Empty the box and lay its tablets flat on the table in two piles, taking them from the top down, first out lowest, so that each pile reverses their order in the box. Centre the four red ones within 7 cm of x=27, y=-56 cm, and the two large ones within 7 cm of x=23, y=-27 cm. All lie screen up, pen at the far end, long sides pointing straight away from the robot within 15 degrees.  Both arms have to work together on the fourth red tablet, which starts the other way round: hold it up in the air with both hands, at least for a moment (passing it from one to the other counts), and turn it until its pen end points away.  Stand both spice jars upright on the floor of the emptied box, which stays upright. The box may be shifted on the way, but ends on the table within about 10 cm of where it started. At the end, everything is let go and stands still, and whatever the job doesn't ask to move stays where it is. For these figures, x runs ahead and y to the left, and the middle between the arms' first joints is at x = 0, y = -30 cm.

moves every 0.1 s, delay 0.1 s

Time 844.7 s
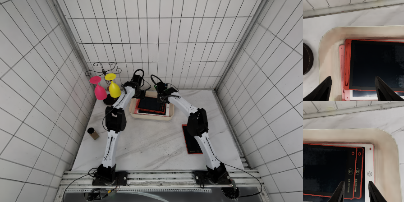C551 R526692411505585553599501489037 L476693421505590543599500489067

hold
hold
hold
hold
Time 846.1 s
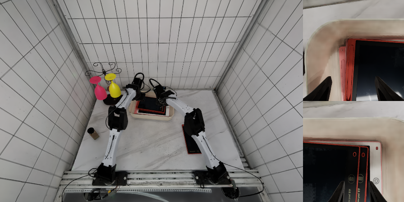C551 R525705413507586550599499489037 L474707423502592538599502490067

R502522498498500502500 L500519502501501499500
R502520497497500501500 L500514501501500499500
R503520496496500501500 L499517497499500500500
R504527493494500500500 L498524492496500500500
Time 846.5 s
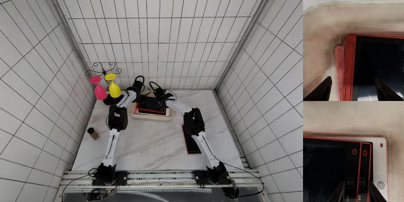C551 R525710413507586550599499488037 L474711424502592540599502489067

R505527491494500503500 L497525489494500499500
R506528489494500507500 L496527487493500497500
R507529487493499509500 L496528485491500496500
R506530485491499511500 L496529484491500495500
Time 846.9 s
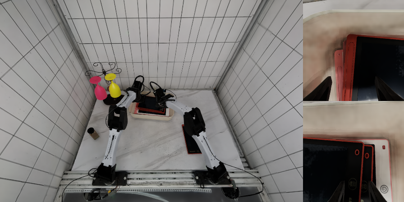C551 R524710414504584554599503487036 L475711425505591542599500489067

R494526485491496511500 L507527483491501496500
R485523485491495509500 L517525481491503495500
R477520485492493508500 L525524480491504495500
R472517486493493508500 L531523480491505494500
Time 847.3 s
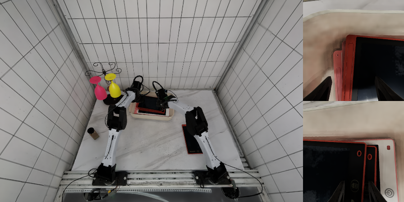C551 R523711415495584554598513488036 L475712425508591542599496489067

R465514486494492508500 L539522479492507493500
R458512487495491509500 L544520479492507492500
R458508488496490510500 L538516482493506493500
R455502490498490511500 L540512484494507492500
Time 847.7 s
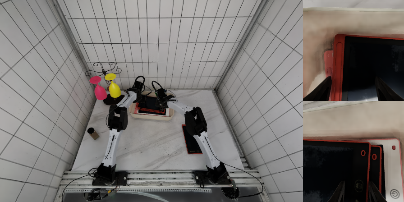C551 R522711415494584554598514488037 L479712425510591541599494487067

R458486489500490513500 L541495483496507490500
R460470487501490515500 L541478481497507488500
R462454486503490517500 L542462480498507487500
R464438485504490519500 L543446479499507485500
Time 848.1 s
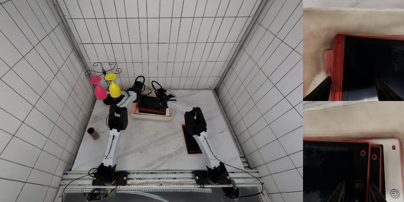C551 R521711415495585553598514487037 L478712425510591540599494488068

R464439487505490518500 L544447481500507485500
R471429484506491518500 L549435477502507483500
R471439487506491517500 L549444480502507484500
R477436481505491518500 L555440472501508483500
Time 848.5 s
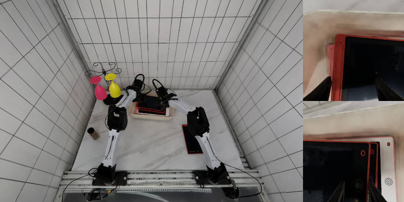C551 R522703412491585552598518488037 L479705422511592539599493489068

R475446486505491517500 L552452475501508483500
R480442481505491518500 L556446470500509482500
R477448487505491517500 L553453474501509483500
R481441482505490518500 L556447468500509482500
